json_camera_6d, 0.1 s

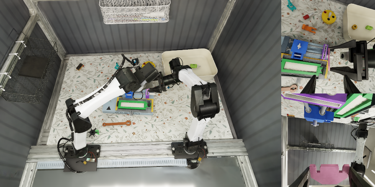R 50 -46 927, -94 26 24, 15 90 -40, 63. L 15 -60 827, 17 -13 98, 96 -22 -19, 42. Camera 959, -3 -50 -86
{"right": {"position": [0.050, -0.046, 0.927], "rotation": [0.319, 0.340, 0.885, 0.149, 0.904, -0.401], "gripper": 0.063}, "left": {"position": [0.015, -0.060, 0.827], "rotation": [-0.244, -0.965, -0.092, 0.956, -0.223, -0.193], "gripper": 0.042}}

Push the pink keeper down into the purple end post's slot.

{"right": {"position": [0.045, -0.056, 0.915], "rotation": [0.269, 0.369, 0.890, 0.143, 0.898, -0.416], "gripper": 0.022}, "left": {"position": [0.015, -0.060, 0.827], "rotation": [-0.240, -0.966, -0.093, 0.956, -0.219, -0.193], "gripper": 0.042}}
